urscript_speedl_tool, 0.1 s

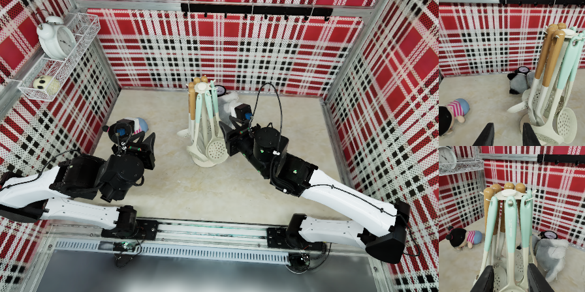R 27 510 426, -53 10 84, 84 -1 54, 30. L -201 519 382, 21 17 96, 98 0 -21, 30. Camera 885, 1 83 56, 100 -1 0

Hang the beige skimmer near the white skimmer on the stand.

speedl(in_tool([0.000, 0.000, 0.000, 0.00, 0.00, 0.00]), a=5) # right
rq_move(175) # right
speedl(in_tool([0.000, 0.000, 0.000, 0.00, 0.00, 0.00]), a=5) # left
rq_move(174) # left
